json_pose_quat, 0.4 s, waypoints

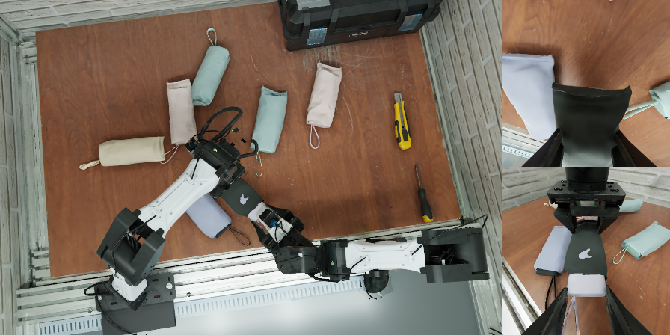R 133 -44 88, 68 53 -51, 62 -79 1, 52. L 244 44 69, -1 0 -100, 59 -81 0, 51. Camera 67 4 1193, 17 -3 -98, -15 -99 1
{"right": {"position": [0.133, -0.044, 0.088], "rotation": [0.157, -0.820, -0.286, -0.470], "gripper": 0.052}, "left": {"position": [0.244, 0.044, 0.069], "rotation": [0.000, 0.951, 0.310, -0.007], "gripper": 0.051}}

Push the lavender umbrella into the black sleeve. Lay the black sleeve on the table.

{"right": {"position": [0.145, -0.027, 0.104], "rotation": [0.176, -0.818, -0.274, -0.474], "gripper": 0.040}, "left": {"position": [0.215, 0.029, 0.073], "rotation": [0.005, 0.953, 0.300, -0.042], "gripper": 0.042}}
